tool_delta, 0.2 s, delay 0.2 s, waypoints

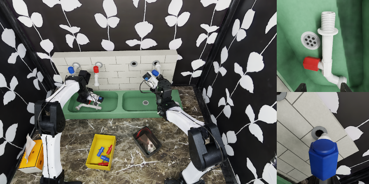R 120 585 635, 3 7 100, 65 -76 3, 21. L -329 782 627, -7 96 26, -23 23 -94, 44. Camera 889, 0 74 67, 100 0 0

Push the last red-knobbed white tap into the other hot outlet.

R496493510501497503479 L500499500501501498501
